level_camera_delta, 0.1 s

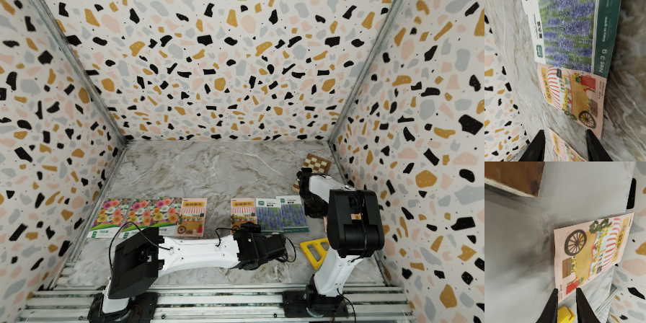R 346 759 349, 57 81 -10, 81 -58 -11, 18. L 37 715 273, 2 71 71, -4 71 -71, 40. Camera 797, 1 77 64, 100 -1 0

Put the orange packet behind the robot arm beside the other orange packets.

R497503503500501500501 L500500500500500500501
